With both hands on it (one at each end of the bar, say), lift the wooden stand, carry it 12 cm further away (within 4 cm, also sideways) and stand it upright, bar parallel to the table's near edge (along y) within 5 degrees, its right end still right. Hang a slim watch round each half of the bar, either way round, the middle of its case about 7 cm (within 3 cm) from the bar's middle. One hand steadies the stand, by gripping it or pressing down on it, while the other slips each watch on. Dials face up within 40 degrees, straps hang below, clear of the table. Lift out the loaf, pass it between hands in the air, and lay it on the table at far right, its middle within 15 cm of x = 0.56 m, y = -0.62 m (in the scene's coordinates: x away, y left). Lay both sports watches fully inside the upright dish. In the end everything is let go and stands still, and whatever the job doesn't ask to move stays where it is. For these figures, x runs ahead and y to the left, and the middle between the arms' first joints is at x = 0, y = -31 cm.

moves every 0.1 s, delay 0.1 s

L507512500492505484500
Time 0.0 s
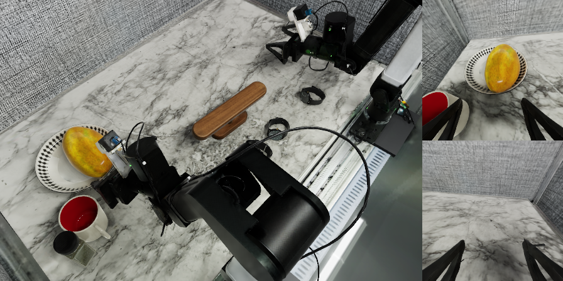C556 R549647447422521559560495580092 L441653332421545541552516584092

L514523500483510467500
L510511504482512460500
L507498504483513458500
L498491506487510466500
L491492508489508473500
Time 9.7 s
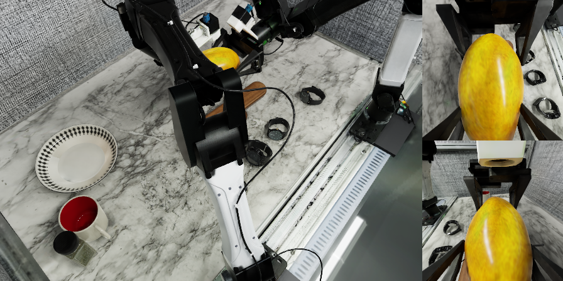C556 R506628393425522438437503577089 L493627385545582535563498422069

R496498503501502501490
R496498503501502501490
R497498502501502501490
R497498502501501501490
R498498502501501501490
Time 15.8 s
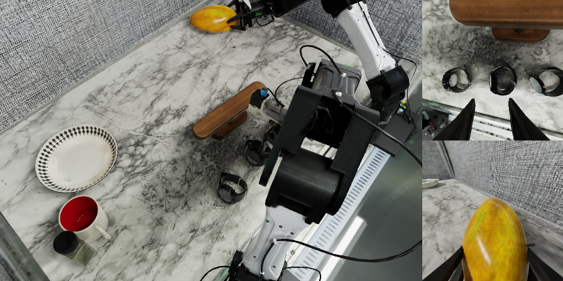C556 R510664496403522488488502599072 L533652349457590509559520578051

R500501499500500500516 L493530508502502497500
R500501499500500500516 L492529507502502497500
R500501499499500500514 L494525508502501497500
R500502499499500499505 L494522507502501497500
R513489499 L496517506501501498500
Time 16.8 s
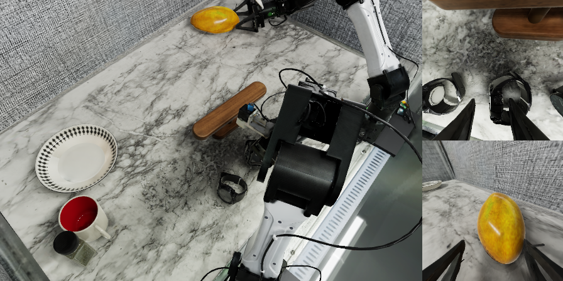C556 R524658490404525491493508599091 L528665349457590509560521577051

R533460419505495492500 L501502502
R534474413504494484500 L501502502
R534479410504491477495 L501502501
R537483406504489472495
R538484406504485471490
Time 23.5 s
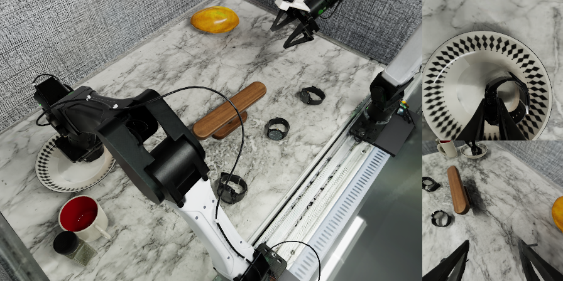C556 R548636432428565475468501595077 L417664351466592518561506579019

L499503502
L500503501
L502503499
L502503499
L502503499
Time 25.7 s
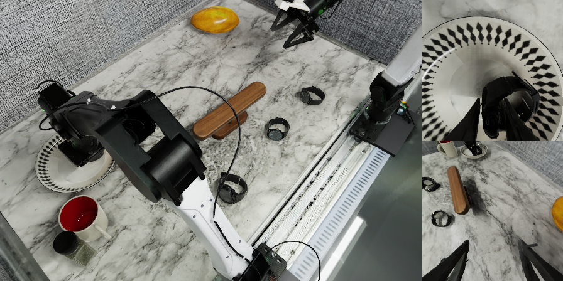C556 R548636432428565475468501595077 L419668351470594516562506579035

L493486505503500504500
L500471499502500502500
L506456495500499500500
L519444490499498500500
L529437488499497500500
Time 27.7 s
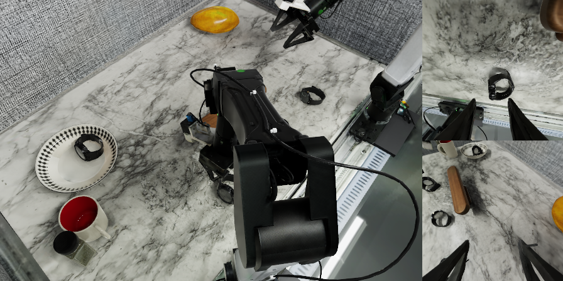C556 R548636432428565475468501595077 L508651330491599491562513577049

L508500486496496500500
L501499487496496500500
L500499488496497501500
L500498488497498501500
L499498488497498501500
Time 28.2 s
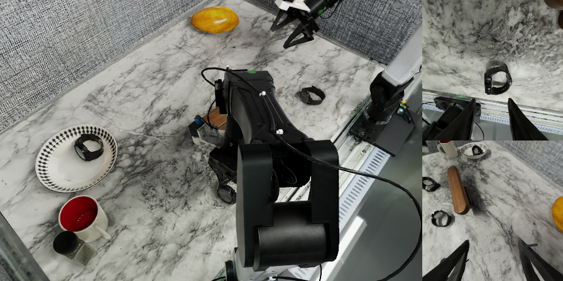C556 R548636432428565475468501595077 L510651329492599490561513578049

L499499490497498501500
L499499493
L499500496
L499500498
hold
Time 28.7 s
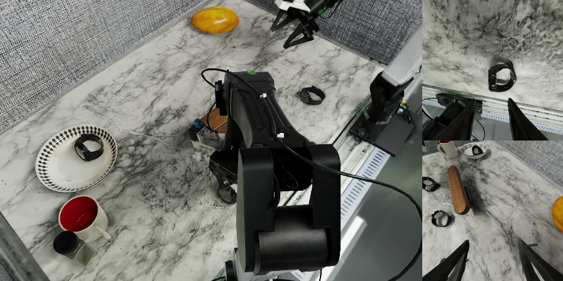C556 R548636432428565475468501595077 L510651326492599487559515579049

hold
hold
L499512502502498500500
L499524504504496500500
L499530503505496499500
L498528506505498499500
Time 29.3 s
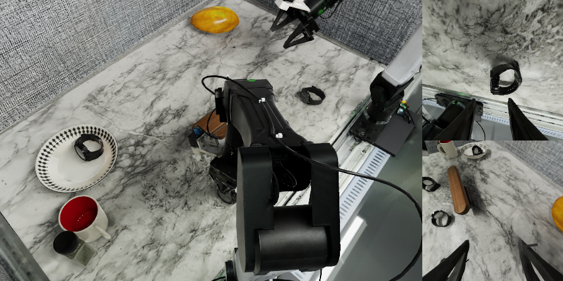C556 R548636432428565475468501595077 L511656323492598484557517580049

L497524508505498499500
L497522508505499499500
L498518505503499499500
L499515503501499499500
L499509505
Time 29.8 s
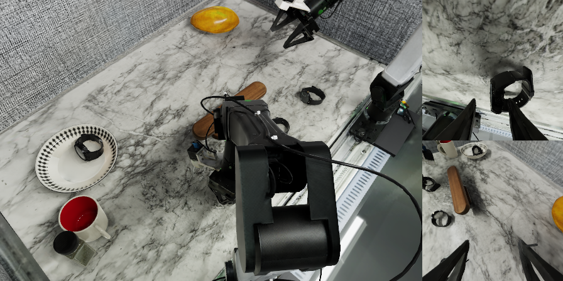C556 R548636432428565475468501595077 L510663322492599486556516581049

L499506505
L499505505
L499504504
L499504504
L499504504
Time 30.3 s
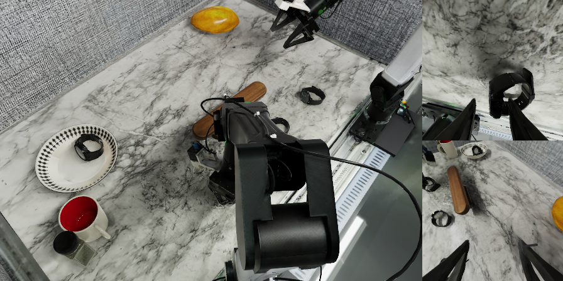C556 R548636432428565475468501595077 L510664323492599487556516581049

L500503503
L501502503
L501501502
hold
hold
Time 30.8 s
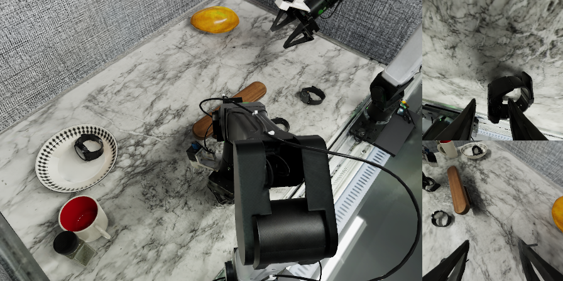C556 R548636432428565475468501595077 L510665323492599487555515582049

hold
hold
L500500500500501500494
L500500500500501500494
L500500499500501500488
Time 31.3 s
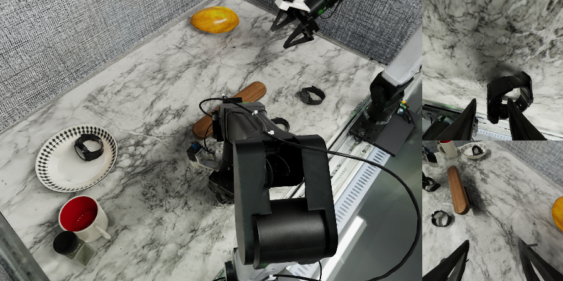C556 R548636432428565475468501595077 L510665324493599487556515582044

L500500499500500500488
L500500500500500500488
L500500500500500500488
L500500500500500500488
L500500500500500500488
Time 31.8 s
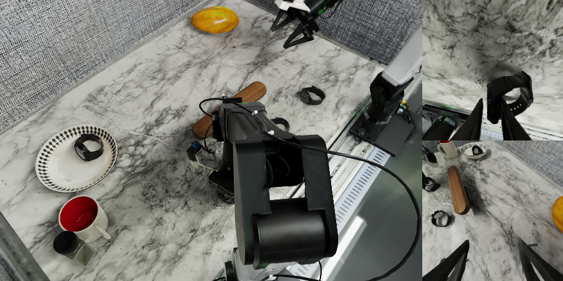C556 R548636432428565475468501595077 L510665324493599487556515582022

L500500499500500500488
L500500499500500500490
L500499500500500500490
L500500500500500500494
L500500500500500500494
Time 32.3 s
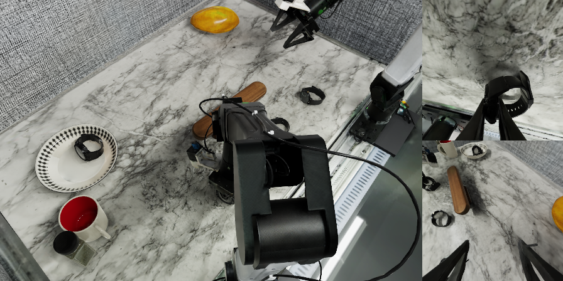C556 R548636432428565475468501595077 L510665324493599487556515582019

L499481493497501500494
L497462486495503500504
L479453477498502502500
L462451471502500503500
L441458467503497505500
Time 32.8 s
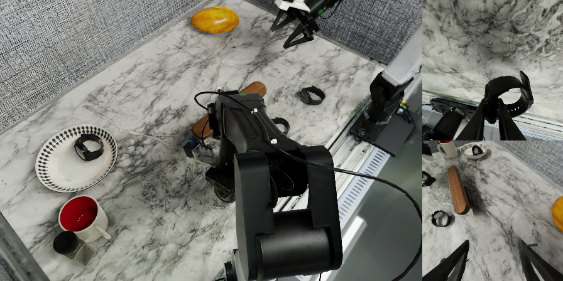C556 R548636432428565475468501595077 L505655319494599488554513583019

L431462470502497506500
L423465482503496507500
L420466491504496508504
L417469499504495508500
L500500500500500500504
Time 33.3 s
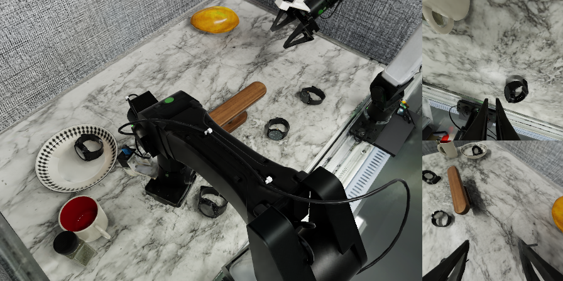C556 R548636432428565475468501595077 L478644311490599492539511591009

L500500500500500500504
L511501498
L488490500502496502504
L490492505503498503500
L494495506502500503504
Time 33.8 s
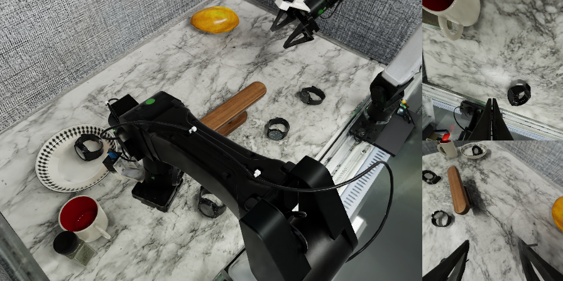C556 R548636432428565475468501595077 L475644309491599491537512592000

L495495505
L495495505
L509499508502497504514
L524504511502494506514
L538509512501495506524
L543512507501494506514
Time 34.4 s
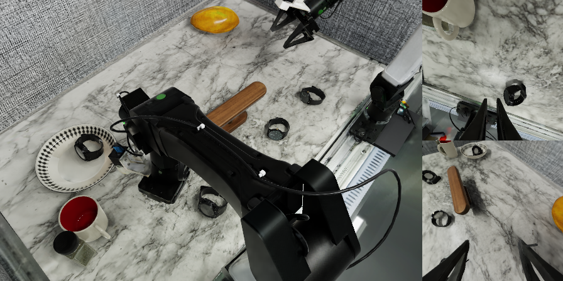C556 R548636432428565475468501595077 L480644313488599493538511592017

L541513505501493506521
L540514505501493507515
L535512504500496506517
L530511503499499505510
L516506499500498504505
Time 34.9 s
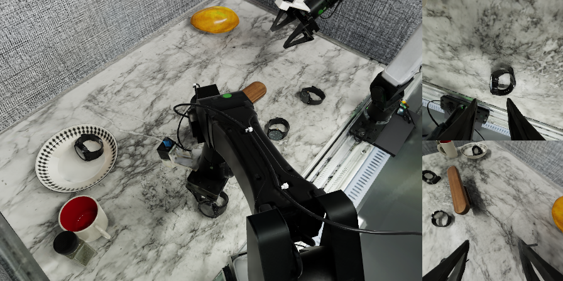C556 R548636432428565475468501595077 L498649317484598493541513590047

L505504496499497503500
L498503494499496503500
L497503494499497502500
L498503494499498502500
L498503494499498502500
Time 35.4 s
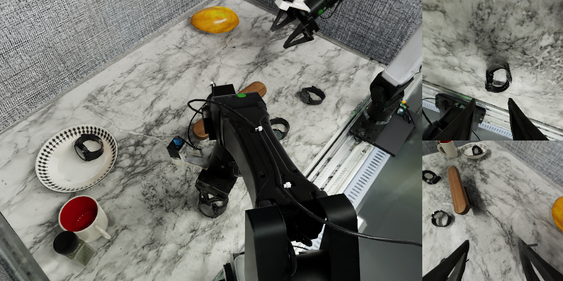C556 R548636432428565475468501595077 L501650318482598494540513591050

L498502495
L499500497
hold
hold
hold
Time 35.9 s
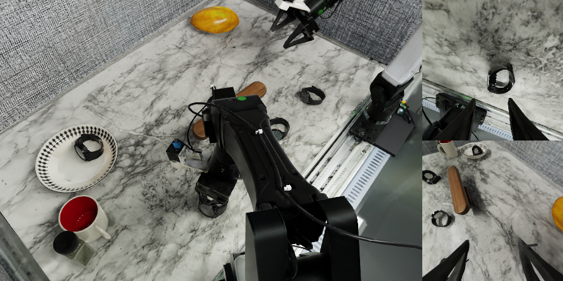C556 R548636432428565475468501595077 L501650317481598493538514591050

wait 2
L499512500500502499500
L498524501501503498500
L497530500501503498500
L495528502502502499500
L495524505503502499500
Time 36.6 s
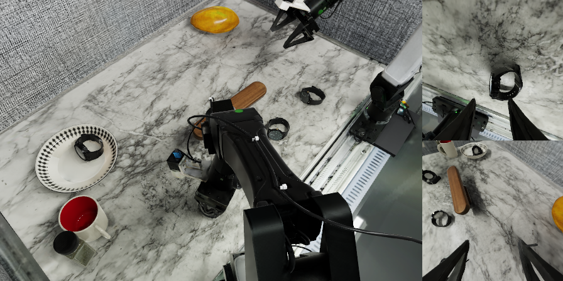C556 R548636432428565475468501595077 L500657314481598491539516591050

L495523504
L496519502500501499500
L498514501499501498500
L499508502
L499505502
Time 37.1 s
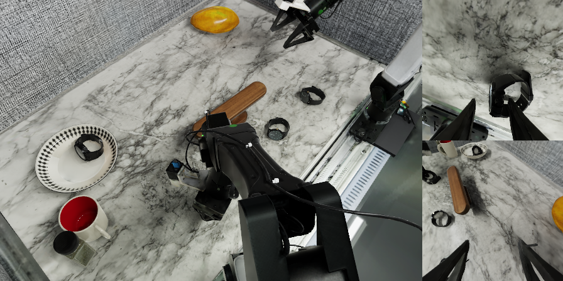C556 R548636432428565475468501595077 L499664314481598491539516591050

L500503502
L500503501
L501503501
L501503500
L501502500
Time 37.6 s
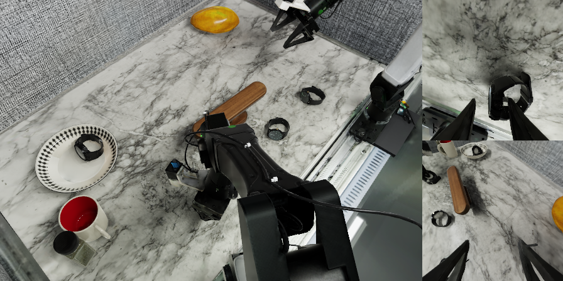C556 R548636432428565475468501595077 L499665314481598492540515591050

hold
hold
hold
hold
hold
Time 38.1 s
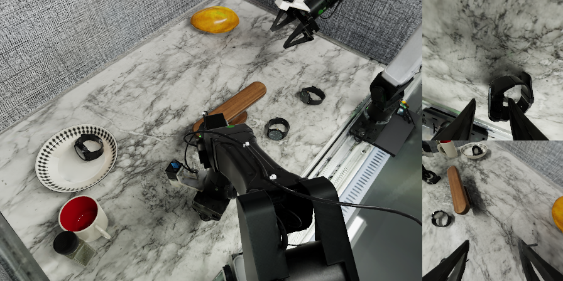C556 R548636432428565475468501595077 L499665314482598491540515590050

hold
L500500500500500500494
L500500500500500500494
L500500500500500500488
L500500500500500500488
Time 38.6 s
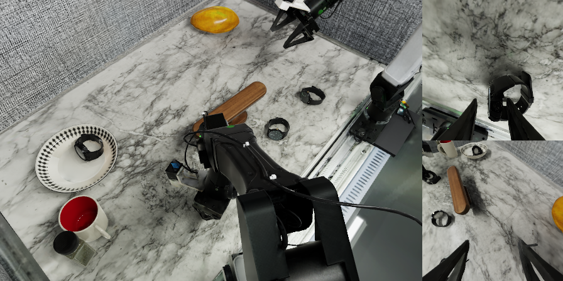C556 R548636432428565475468501595077 L499665314483598491540515590043

L500500500500500500488
L500500500500500500488
L500500500500500500488
L500500500500500501488
L500500500500500501488
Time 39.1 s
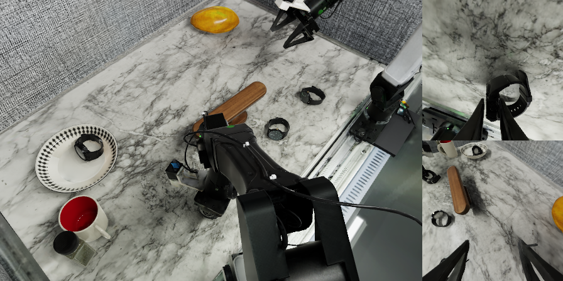C556 R548636432428565475468501595077 L499665314483598492540515590021

L500500500500500500490
L500500500500500500494
L500500500500500501494
L500482494497501500494
L500463488494503500504
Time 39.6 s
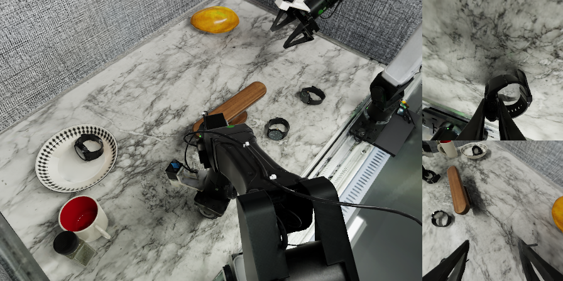C556 R548636432428565475468501595077 L499665314483598491540515590019

L477451489495501502500
L455447491499498504500
L433453491498493506500
L426458494496493507500
L423463502495493507500
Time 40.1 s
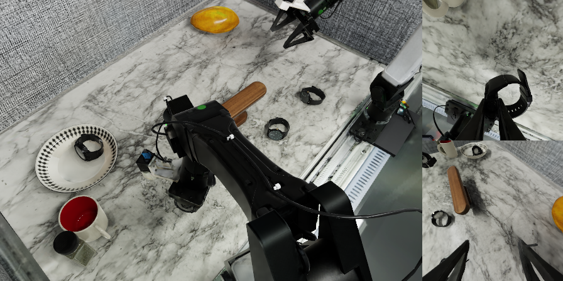C556 R548636432428565475468501595077 L481647312481597489529517594019

L422467508496492507500
L421470511496491507500
L420472513496490507500
L421478516496491507500
L422483517496491506500
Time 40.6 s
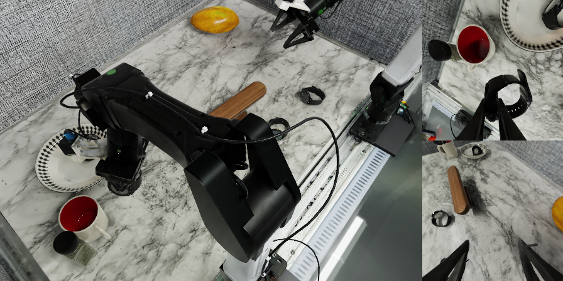C556 R548636432428565475468501595077 L451638317477596483514521597019

L424492520496494504500
L425500523497496503500
L430516527498498503500
L435528529499499503500
L449542528499499503500
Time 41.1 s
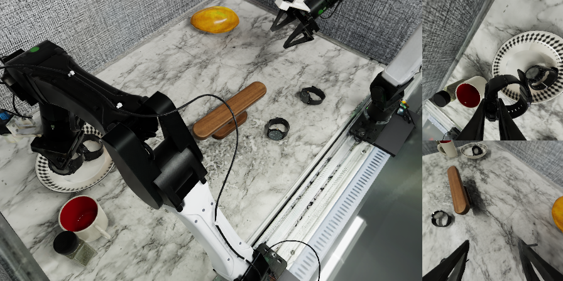C556 R548636432428565475468501595077 L416642331473594481505521598019

L459550527500500503500
L476544516
L483533510500500504500
L490517505500500504500
L494510502500500503500
